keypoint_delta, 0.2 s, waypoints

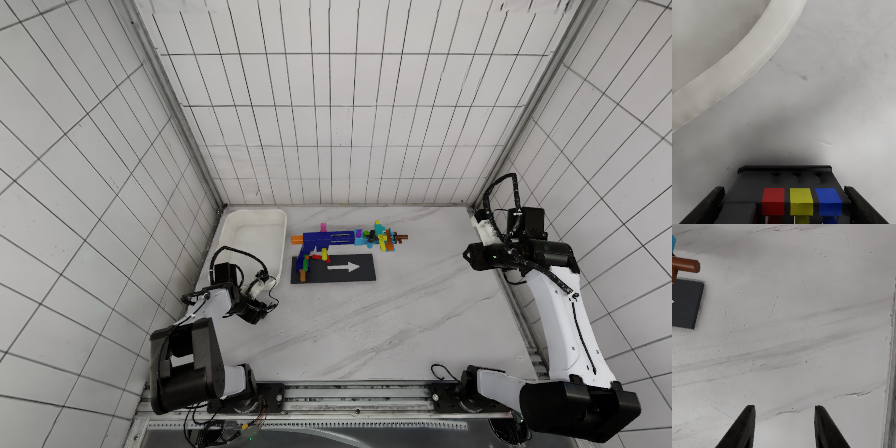R 377 623 420, -11 82 57, 98 1 18, 35. L -264 859 369, 18 94 29, 86 -1 -51, 65. Camera 893, 0 76 65, 100 0 0

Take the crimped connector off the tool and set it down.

R500500500495500499504500501 L500496500463502521533501479
